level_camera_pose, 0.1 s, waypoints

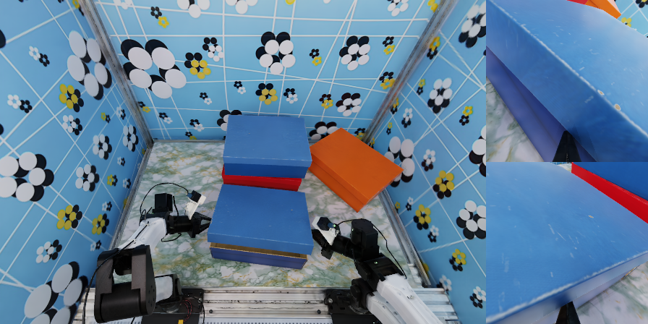R 236 775 312, -72 44 54, 57 -7 82, 0. L -114 777 353, 86 43 27, 49 -58 -65, 0. Camera 885, 0 77 63, 100 0 0
R559694328428544554557493582000 L471694338586543527549442435000

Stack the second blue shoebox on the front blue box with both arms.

R561696327427544553557497582001 L469698340586542528549442435000
